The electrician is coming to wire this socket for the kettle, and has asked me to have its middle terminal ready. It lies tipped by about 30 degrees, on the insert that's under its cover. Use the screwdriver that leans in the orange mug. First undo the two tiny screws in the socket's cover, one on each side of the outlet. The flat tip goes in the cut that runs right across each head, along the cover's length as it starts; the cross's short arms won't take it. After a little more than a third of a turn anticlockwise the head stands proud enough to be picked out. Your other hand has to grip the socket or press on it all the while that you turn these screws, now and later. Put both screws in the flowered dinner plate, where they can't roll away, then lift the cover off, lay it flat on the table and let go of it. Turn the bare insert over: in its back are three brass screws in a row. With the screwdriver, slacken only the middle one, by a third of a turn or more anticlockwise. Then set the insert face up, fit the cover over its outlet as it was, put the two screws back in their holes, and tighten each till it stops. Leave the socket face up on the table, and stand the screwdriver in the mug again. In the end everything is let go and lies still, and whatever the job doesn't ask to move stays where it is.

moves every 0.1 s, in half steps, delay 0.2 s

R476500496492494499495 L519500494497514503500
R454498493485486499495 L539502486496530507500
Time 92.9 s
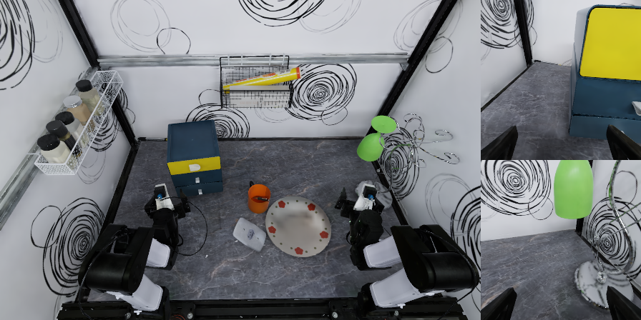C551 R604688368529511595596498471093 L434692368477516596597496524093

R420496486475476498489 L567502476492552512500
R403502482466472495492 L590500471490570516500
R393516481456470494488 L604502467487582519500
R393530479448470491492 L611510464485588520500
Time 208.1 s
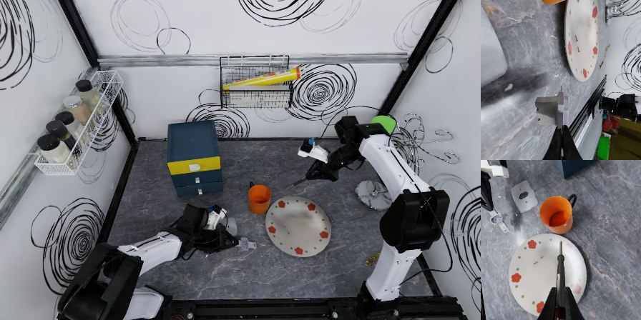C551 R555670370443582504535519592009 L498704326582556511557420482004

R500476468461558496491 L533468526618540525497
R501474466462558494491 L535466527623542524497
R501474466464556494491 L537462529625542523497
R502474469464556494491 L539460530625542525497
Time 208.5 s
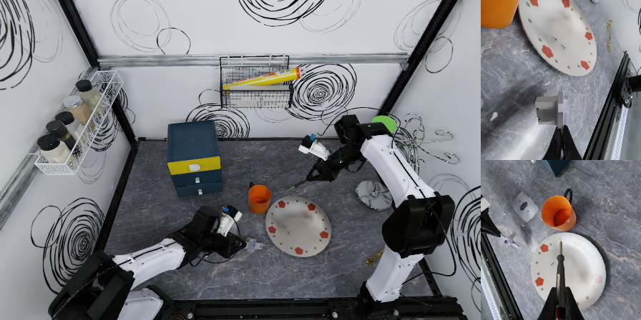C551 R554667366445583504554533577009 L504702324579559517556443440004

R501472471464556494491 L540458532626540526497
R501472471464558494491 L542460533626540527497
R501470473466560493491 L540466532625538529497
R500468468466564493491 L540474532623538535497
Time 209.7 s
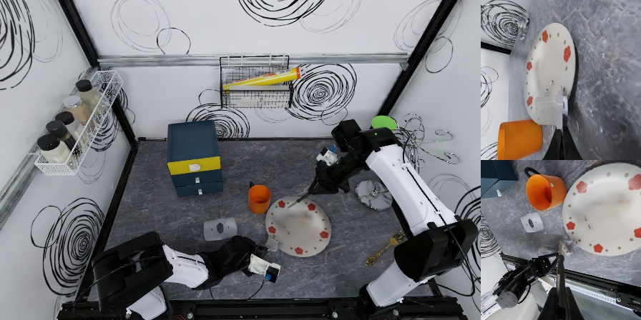C551 R552661348452588499586547477009 L522708323573551545479581445004

R498512451453612489491 L536452525585520516497
R498514451453614489491 L525444525560510503497
R498516449451616488492 L520448522539504496497
R500512462461598489491 L516452520524498491497
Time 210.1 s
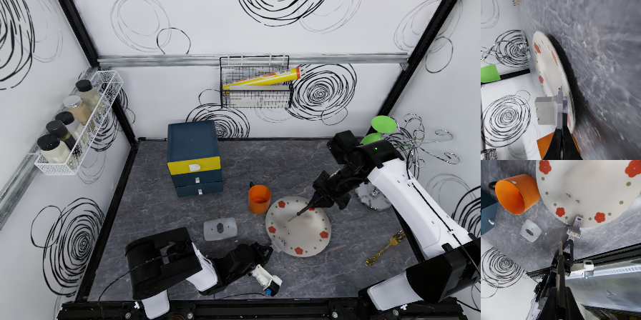C551 R550663337456590499565531430009 L526710323574543552457589487004

R502510475470580490492 L514460515518498491497
R506508494484554492491 L512464515514496490497
R508508503492534493492 L512466515512496489497
R508506507500520494492 L511470512508496490497
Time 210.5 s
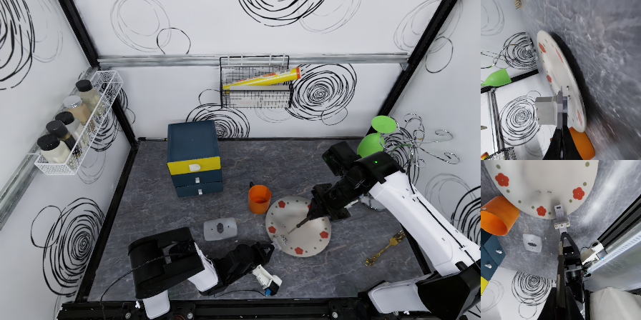C551 R549664329459591497530511405009 L526708324575539554455589497004

R506504506502510494491 L509478510504498493497
R507504504504506495491 L506486506
R507502504504504495491 L503494503
R507502504504502495491
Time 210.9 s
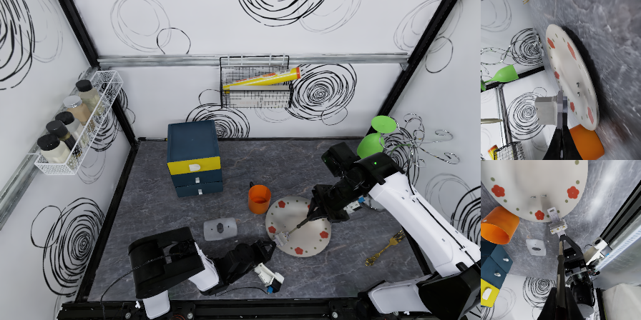C551 R549665329460592498520507402009 L528704326576534556459591501004

R505500504
hold
hold
hold
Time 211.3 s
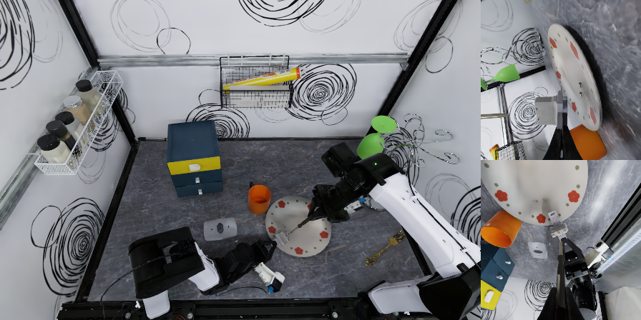C551 R550665330462592500519508402009 L528704326576533556459591501004

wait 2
R503508505
R505516510501502503491
R503522509
R499524508
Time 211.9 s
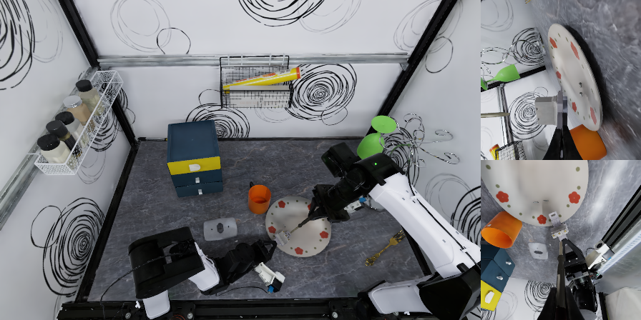C551 R550665330462593500519508402009 L528704326576533556459591501004

R496520507
R494518506
R494518506
R492518506
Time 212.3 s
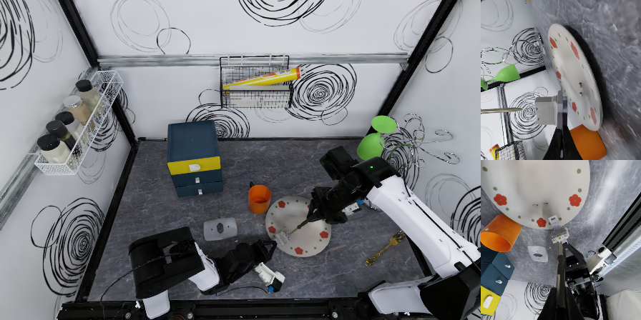C551 R550669330462593500519508402009 L528704326576533556459591501004

R492514504
R495508503
hold
hold
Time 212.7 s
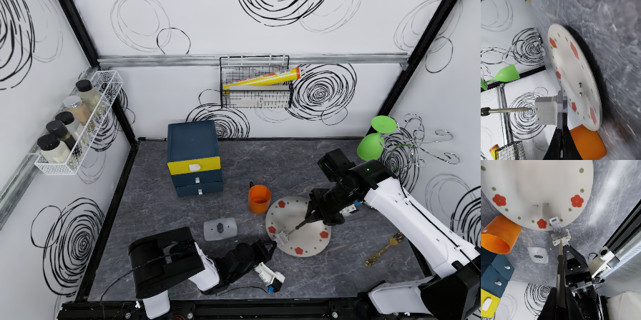C551 R549671331462592501519509402009 L528704326576534556459591501004

hold
hold
hold
hold
hold
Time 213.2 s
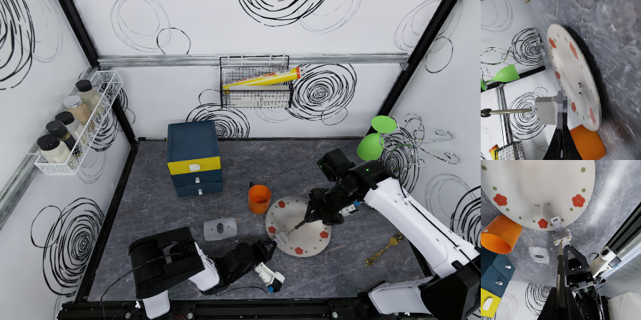C551 R549672331462592501519509402009 L528704326576534556459591501004

hold
R499500497
R497502497
R497504497
R496506499
R496506501
R494506500
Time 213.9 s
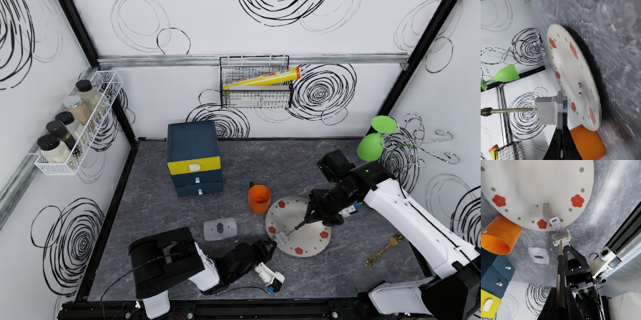C551 R549672331462592501518509402009 L528704326576534556459591500004

R494506500
R494506500
R496504501
R496504501
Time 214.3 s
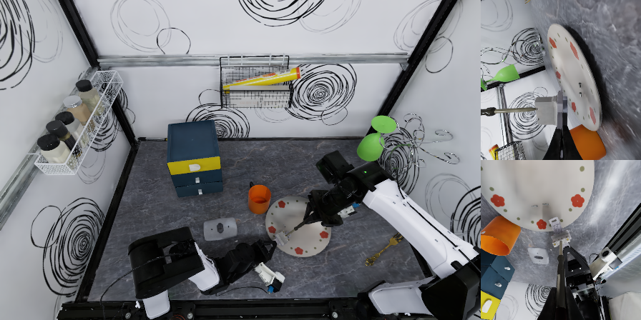C551 R548673331461592501518509402009 L528704326576534556459591500004

R496502499
R496502499
hold
hold
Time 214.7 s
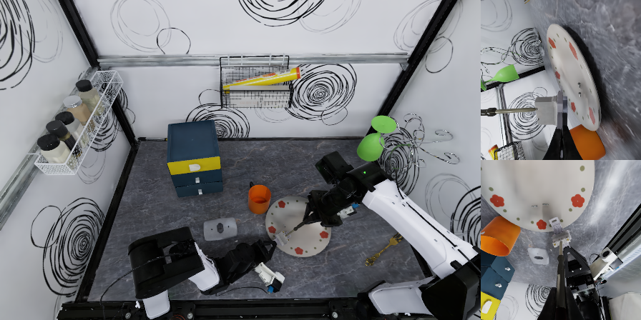C551 R548674331462592501518509402009 L528704326575534556459591500004

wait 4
R498502499504488499491
R496506499509474499491
R496504499498502499491
R496504499485532501491 L503496499
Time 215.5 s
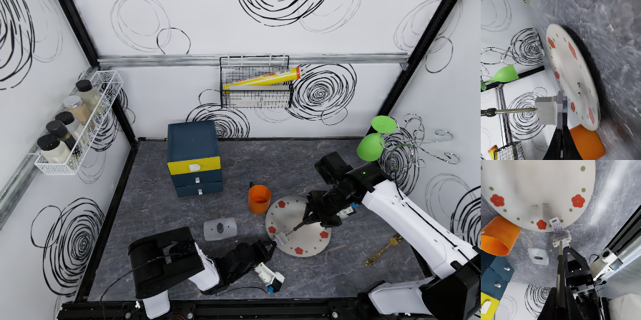C551 R548674331462592501520509402009 L528704326575534556458591500004

R497502497494510500491 L502496501
R497502497508474501491 L502496501
R497502497500492500491 L502494501
R497502497487524500491 L503494499
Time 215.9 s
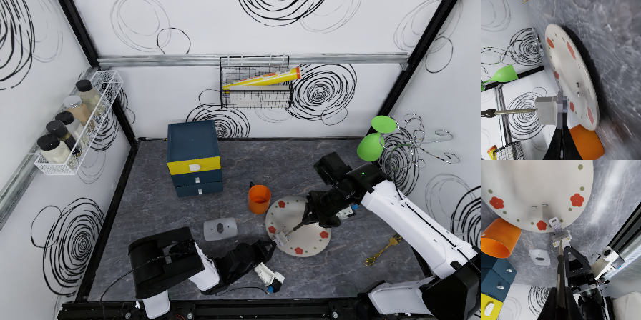C551 R548674331462593502516508402009 L528705326575535556458591500004

R495502496496504501491 L502494501
R496500494510472501491 L502496501
R496500494506478500491 L502494501
R496500494497498501491 L502494501
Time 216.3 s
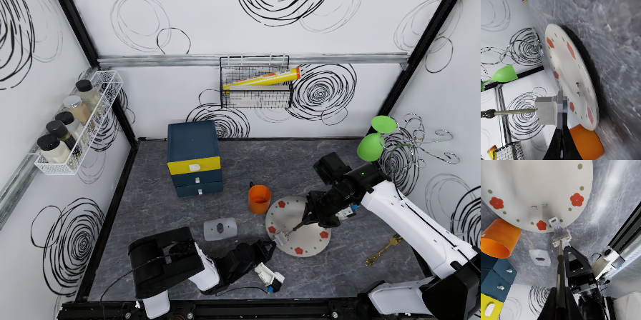C551 R547674331462593502516508402009 L528705326575535556458591500004

R500500500494506500491
R504500501494506500491
hold
hold
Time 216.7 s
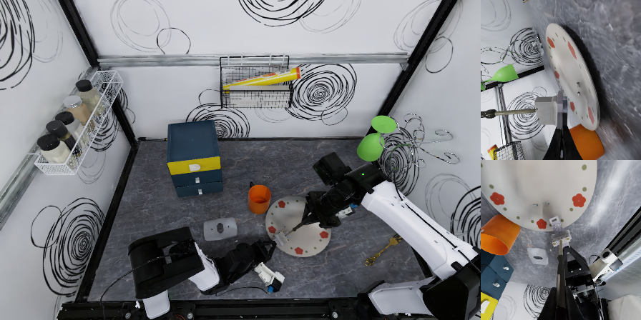C551 R547674330462593502519510402009 L528704326575535556458591500004

hold
hold
hold
hold
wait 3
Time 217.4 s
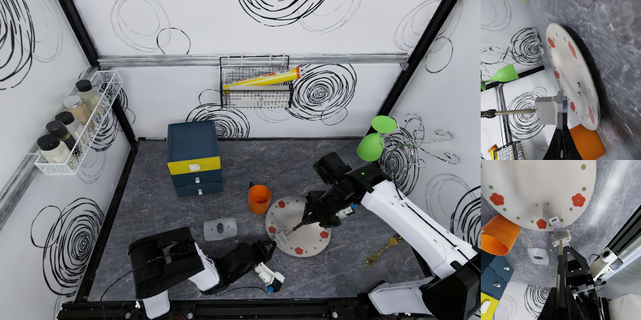C551 R547674331462593501519509402009 L528704326575534556458591500004

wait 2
R500502500510474501491
R501504498521450501491
R501504496532426500491
R501504496536414499491
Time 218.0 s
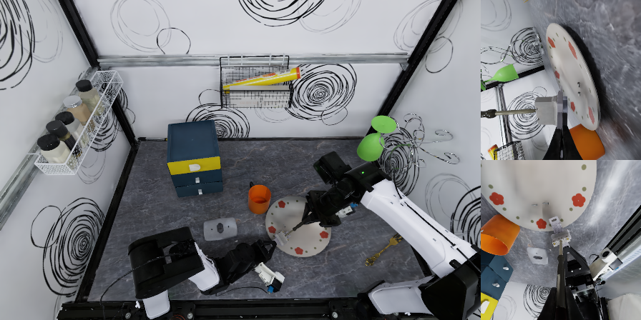C551 R547674331462592501522510403009 L528704326575534556458591500004

R502504494539408498491
R503504492540406499491
R504506493540404499491
R504506493540402499491
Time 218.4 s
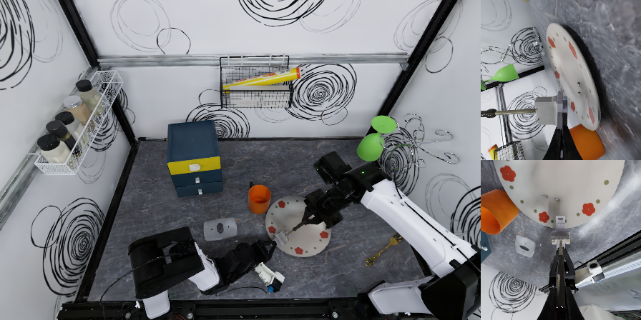C551 R547674331462592500555523420009 L528704326575534556459591500004

R504506493542402499491
R504506493542402499491
R504506493542402499491
R504506493542402499491
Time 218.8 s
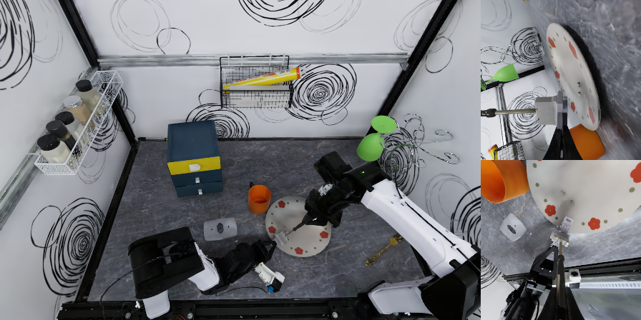C551 R547674331462592500583534456009 L528704326575534556459591500004

R504506493542402499491
R504506495542402499491
R504506495542402499491
R504506495542402499491
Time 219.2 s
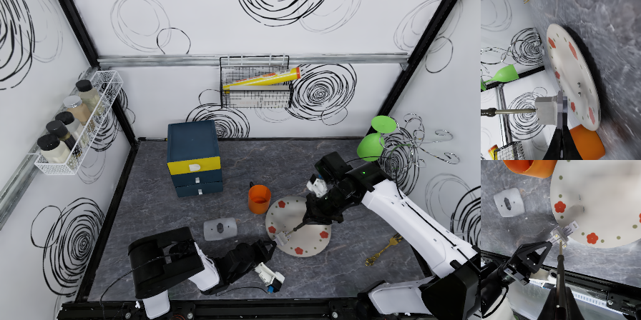C551 R548674331462592500592538508009 L528704326575534556459591500004

R504506495542402499491
R504506495542402499491
R504508495542402499491
R504508495542402499491
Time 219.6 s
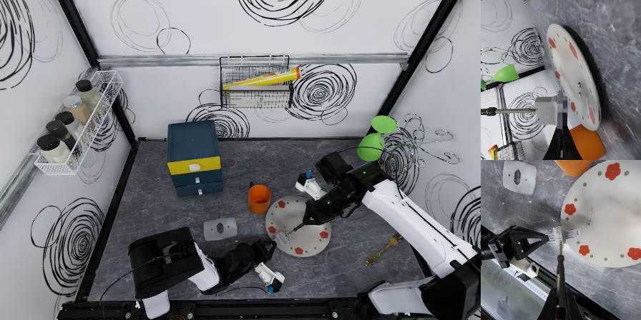C551 R547674331462592500581534548009 L528704326575534556459591500004

R504508495542402499491
R503508497542402499491
R503508497540402499491
R503508497540402499491
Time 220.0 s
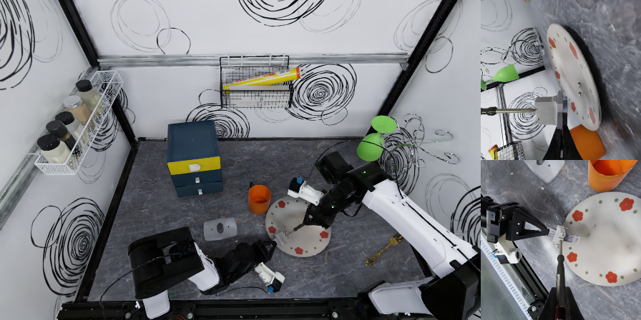C551 R547673331462592500546519586009 L528704326575534556459591500004

R503506497522446499491
R503504497504490499491
R508496496496506499491
R509488497496508499491
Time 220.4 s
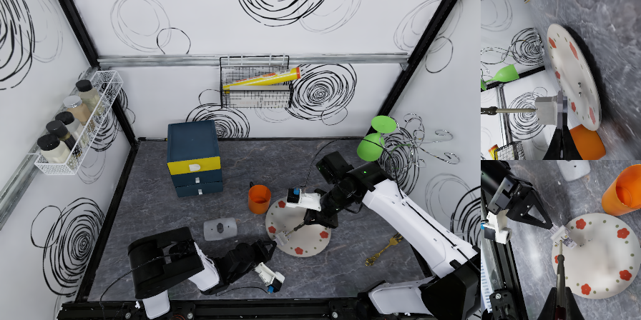C551 R547673331462592500518507598009 L528704326575534556459591500004

R513478498
R515474499 L498504499
R513482498 L496512499
R509492497 L494520498497498508497
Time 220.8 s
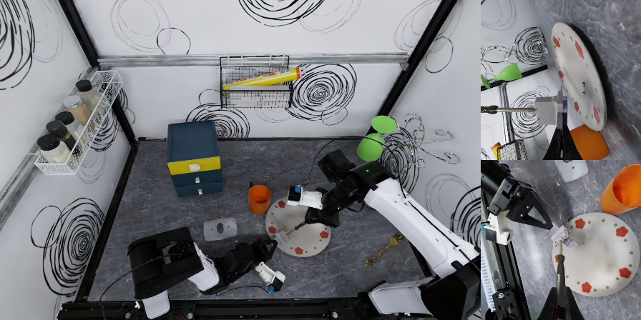C551 R548671331461592500521508597009 L529702326576531557461592501004

R508498496 L492526497497498509497
R507500498 L491526497497498509497
R505500497 L492526497497500509497
R505500497 L492526497497500509497
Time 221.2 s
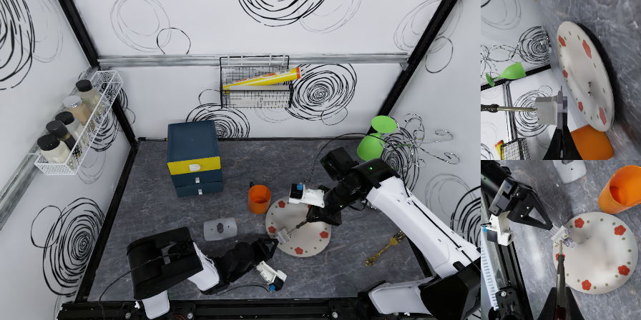C551 R549670331461592500522509597009 L529701327577529557463593502004

R507500498 L492526497497500509497
R504500499 L492524497497498509497
R502498501 L492520497497498508497
R499496504 L494512498
R499496504 L497506497
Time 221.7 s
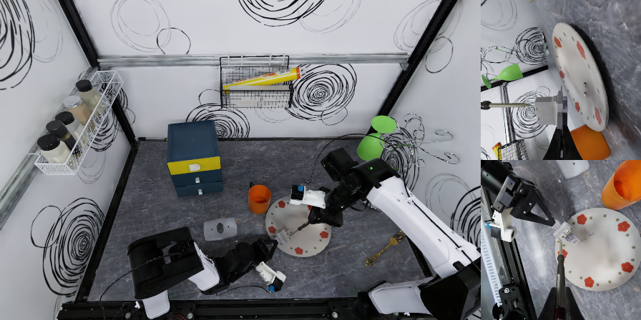C551 R550670330463593499522511597009 L529702326576532556461592501004

R497496503 L499504497
R497496503
R497496503
R497496503
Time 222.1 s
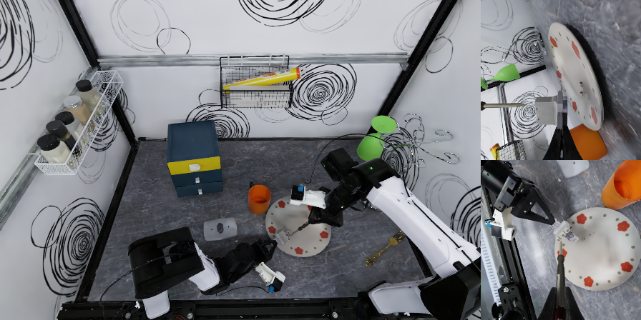C551 R550670330463593499522510597009 L528703326575533557459591501004

R497496503
R497496503
R499498502
hold
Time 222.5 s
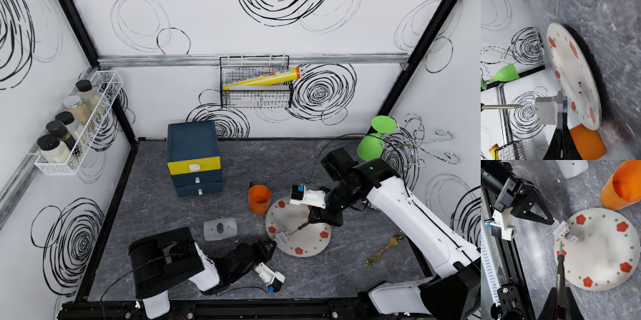C551 R550670331463593499522509597009 L528704326575534557459591500004

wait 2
R507480498
R516460497
R518452534502496507491 L493494502482494490497
R518460567501492511491 L487492502464488482497
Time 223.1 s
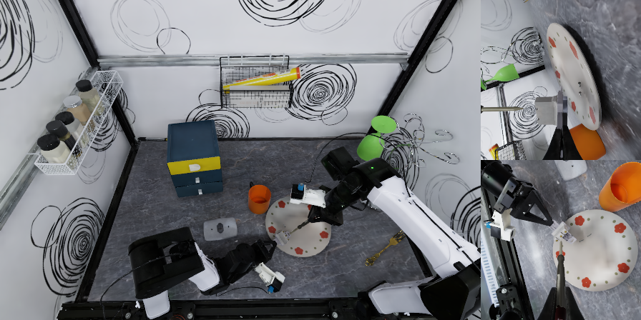C551 R550668331462593501521508597009 L528704326575534557459591500004

R511482594497486516491 L475486504436478470497
R503498604496482520491 L469478504418472460497
R499516597497480522491 L464480507403468455497
R498526588501480523491 L462492500393468454497
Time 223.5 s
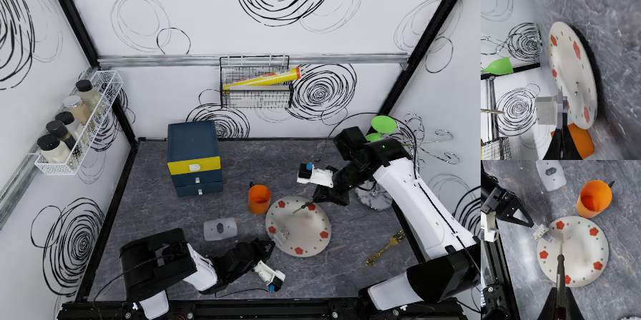C551 R554660347457590506520503598009 L526701327574537556470593479004

R499542580501482523491 L463502496389470454497
R499552580503484522491 L466498493387470454497
R499558584505486523491 L469496492387468454497
R499560586507486523491 L473488491386466451497
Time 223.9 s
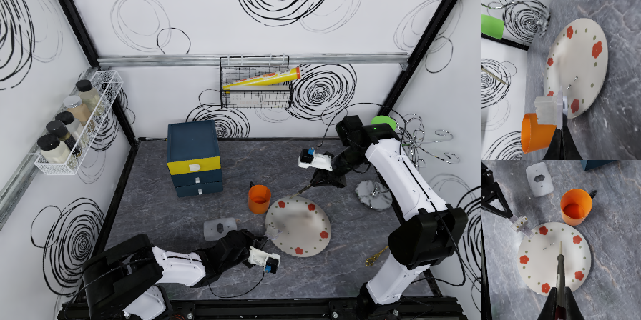C551 R555665360451587504514504599009 L519699329574544552495579439004

R494540561506490519491 L476488490386464451497
R491522533504492514491 L476490490385462453497
R489504509501494511491 L476494490386460456497
R489500501499496510491 L475496492386458457497
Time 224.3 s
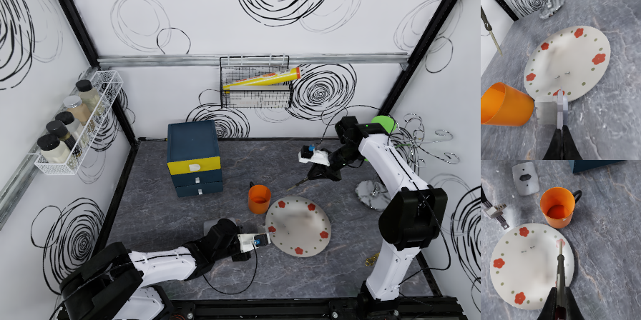C551 R557673372445583504509500600009 L513699330574552542525537410004

R490502499497498509491 L473498491384456461497
R492504499496500507491 L473498491384456463497
R494506498494500506491 L473502491383454465497
R497508497492500504491 L474506489382454467497
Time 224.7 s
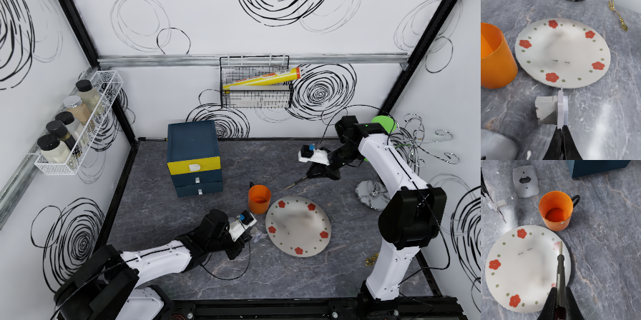C551 R556672373442581505506498600009 L506702331575559530553475419004

R499508497 L474512489382454469497
R500506500 L472512489382454469497
L479508489392458470497
L480506489400462471497
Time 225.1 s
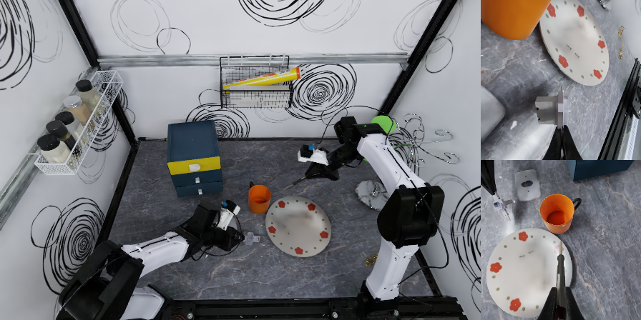C551 R555674373441580503506501600009 L500706331576562518563433462004

L493504489430476476497
L501504490455488483497
L507502492477498486497
L508504496489500490497
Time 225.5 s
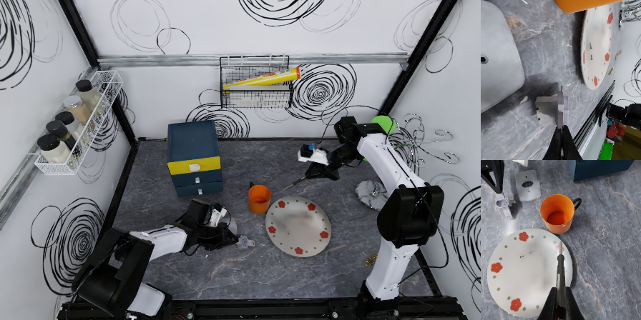C551 R555673373441580503506501600009 L497710331579561510561421500004

L506504500495502490497
L503506497496500492497
L500504494496500494497
L498502493492500497497
